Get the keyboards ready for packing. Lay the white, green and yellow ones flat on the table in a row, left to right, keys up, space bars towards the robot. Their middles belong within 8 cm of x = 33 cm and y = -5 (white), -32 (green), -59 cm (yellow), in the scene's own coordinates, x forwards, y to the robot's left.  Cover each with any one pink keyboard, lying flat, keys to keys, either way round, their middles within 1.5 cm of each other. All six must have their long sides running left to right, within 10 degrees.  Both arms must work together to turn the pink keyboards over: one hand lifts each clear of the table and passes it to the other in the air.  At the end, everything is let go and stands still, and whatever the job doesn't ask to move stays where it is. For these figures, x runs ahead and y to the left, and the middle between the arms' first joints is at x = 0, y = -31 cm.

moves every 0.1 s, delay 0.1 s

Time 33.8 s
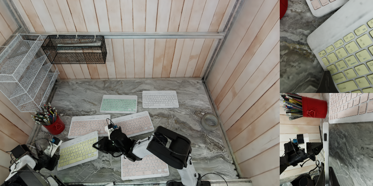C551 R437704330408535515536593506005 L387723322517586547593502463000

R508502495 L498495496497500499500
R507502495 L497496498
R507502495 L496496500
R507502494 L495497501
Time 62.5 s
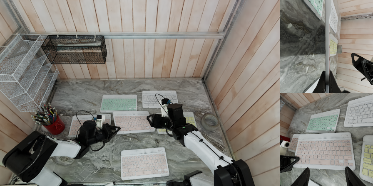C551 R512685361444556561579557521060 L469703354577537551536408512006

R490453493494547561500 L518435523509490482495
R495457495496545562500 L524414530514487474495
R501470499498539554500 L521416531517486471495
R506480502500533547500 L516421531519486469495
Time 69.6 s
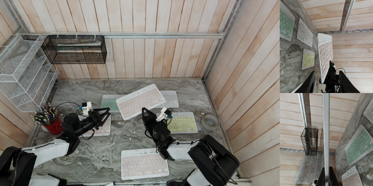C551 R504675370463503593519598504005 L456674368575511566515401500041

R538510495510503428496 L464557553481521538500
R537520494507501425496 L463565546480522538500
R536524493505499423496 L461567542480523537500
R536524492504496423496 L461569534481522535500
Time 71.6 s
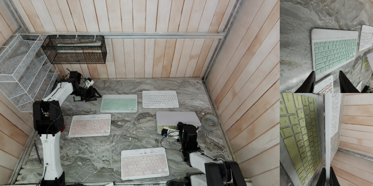C551 R555705364502545589499411545005 L430707410559577525579439500042

R496496500502497502496 L501495503
R496498500 L501495503
R498499499 L501496502
R499499500 L501498500
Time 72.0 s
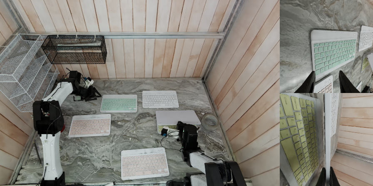C551 R554704364499543590498410543005 L430706411559577525579439499042

hold
hold
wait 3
R503509502
R505519504500499500496
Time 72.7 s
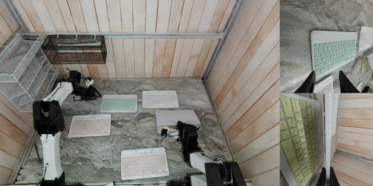C551 R554704365498542591498409542005 L430706411559576526579439499042

R504522504
R501517502
R498503503502498499528
R498501502501499499528 L501498500
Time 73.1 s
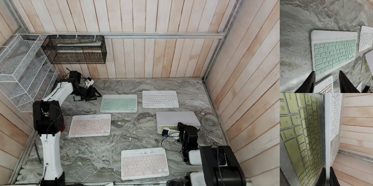C551 R556709366499542591500409542008 L430706411559577526579439499042

R498504497495499499520 L501497500
R499511492489499498500 L501497500
R500520486485499498500 L500498500
R500531482481499498500 L500498500
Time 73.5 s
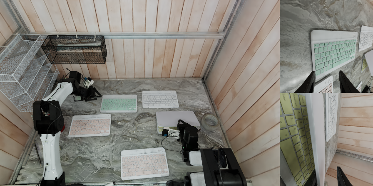C551 R555706366498540591500409540031 L430706411559576525579439499042

R499539478482499498500 L500498500
R500539477485499498500 L500498500
R500532480489499499500
R500528479487499498500
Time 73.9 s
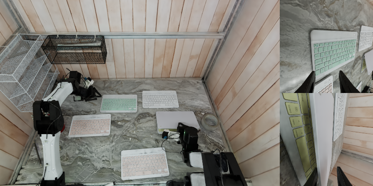C551 R555712362498549587499413549031 L430706411559576525579439499042

R500519482487499498500
R500516483487499498500
R500512481483499498500
R500509479479499498500
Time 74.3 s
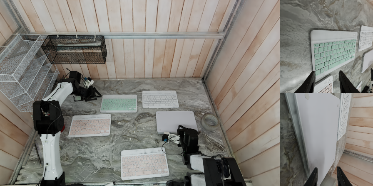C551 R555712359498551586499414551031 L430706411559576525579439499042

R500511481480499498500
R500520480481499498500
R500534478480499498500
R500532480482499498500
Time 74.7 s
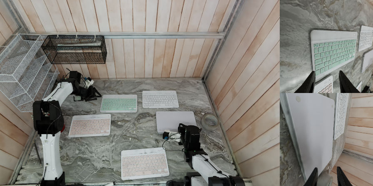C551 R555708358498554584499416554031 L430706411559576525579439499042

R500525485486499498500
R500522487488499498500
R500517489490500499500
R501511492493500499500
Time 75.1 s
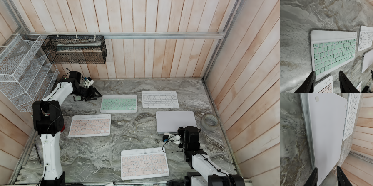C551 R555713355498562579498421562031 L430706411559576526579439499042

R501506496496500499500
R501503498
hold
hold
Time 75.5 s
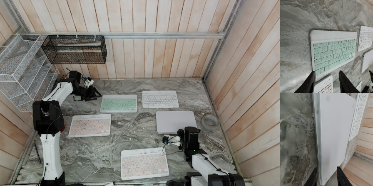C551 R556715354498566576497424565031 L430706411559576526579439499042

hold
hold
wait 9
R487497514497501507469 L499506501501498500500
R474494526495502515469 L499512502502497499500
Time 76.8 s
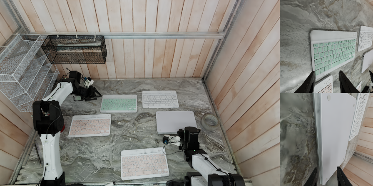C551 R556715354499566575498425566022 L430706411559576526579439499042

R455491544490505524487 L499519503502497498500
R444493551485507530500 L498522507503497498500
R436495553481510533500 L498519509504497499500
R435499550477511534500 L498518509504498499500
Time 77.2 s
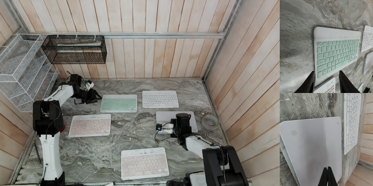C551 R543711371487570570513431571000 L430711409560576527578438501042

R435507545472513531500 L498513508503498499500
R436512541469513529500 L498509507
R436516538466514525500 L498508505
R437519535464515523500 L498508503
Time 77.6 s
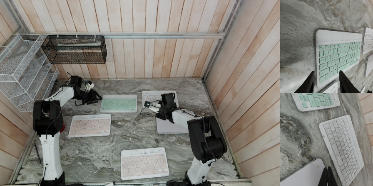C551 R522708393473576559538452579000 L430713411560575530578437501042

R440525531464515519500 L498508502
R444531526463515515500 L498508502
R457536512467513510500 L498507501
R467538502470511507500 L498508501
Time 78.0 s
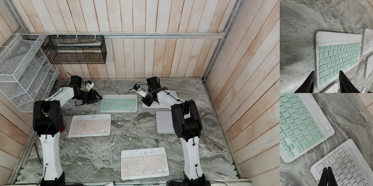C551 R504710411465581547553476581000 L430713411560574531578437500042

R484532486476507503500 L499508500
R493523482482504502500 L500508499
R498516479487502501500 L500508498
R497511484491501501500 L500507498
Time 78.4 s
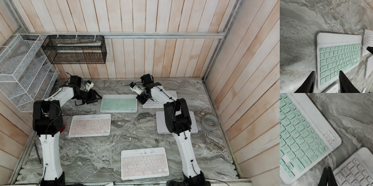C551 R497717415464587534561494579000 L430714412560574531578437500042

R496509487493500501500 L500505499
R496509488493499501500 L500502499
R496508490494499501500
R497507493496499501500
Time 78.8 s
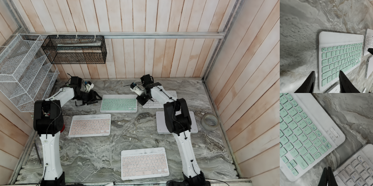C551 R497718413464588530562498578000 L430715412560574530578437501042

R498505496
R499503499
R500502500
R500502500
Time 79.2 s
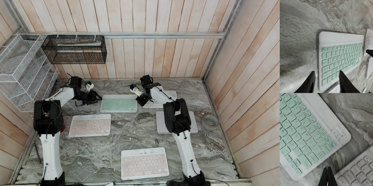C551 R496719412463589528562501579000 L430715412560574530578437501042

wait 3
R501506502 L500506501
R501513503 L499512503
R501515503 L499516503
R501515502 L499518503
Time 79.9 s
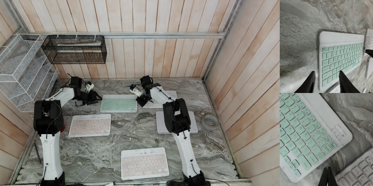C551 R496721412463589527562501579000 L430716412560574530578437501042

R502513500 L498516501
R503513499 L497514499
R503513498 L497515498
R504516495 L497517497
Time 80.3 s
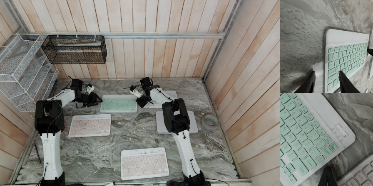C551 R495724413462588528562501579000 L429721411561573530576436502042

R505519492 L502519496501501503500
R506522489497501497500 L507521496500500505500
R505525487496501496500 L511521496499500506500
R505528484495501496500 L516521494497499507500
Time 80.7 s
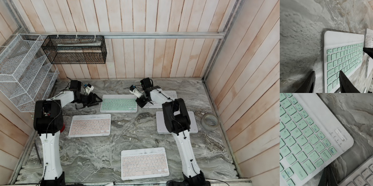C551 R494724414460586532561499579000 L430720412565569532573432498042

R504528484495501495500 L520521491496499507500
R503528483494501495500 L522521489495499507500
R501528482493501494500 L522520487493499502500
R500528481493500494500 L521519486492499496500
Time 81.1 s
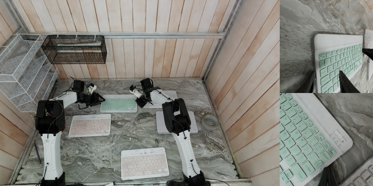C551 R494724414459585534562499579000 L434720413564569535574433496042

R493528480493500494500 L528518483492500492500
R487528479493500494500 L538516481493501489500
R488528480493500495500 L537513483493503487500
R490528479492499496500 L534509484493504486500
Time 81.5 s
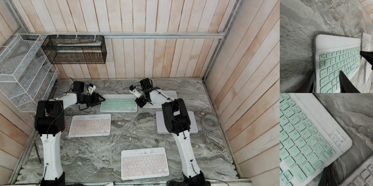C551 R494724414461585535563497577000 L434720414566565538571429499042

R493525481492497497500 L532506485492506485500
R496522482492497497500 L529502488493506483500
R498519484492497497500 L525487490494506480486
R499517485492497497500 L520474492496506479486
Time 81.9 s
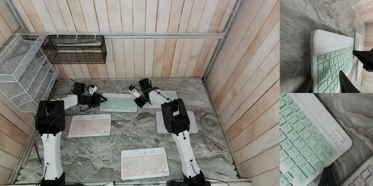C551 R493724415462586535564496577000 L438720412573558536562421502039

R500515486492497497500 L515464495498505480492
R502513487493497498500 L511458499501504481471
R503512488493497498500 L509457501503503482471
R504512489494497498500 L507462503503501486484
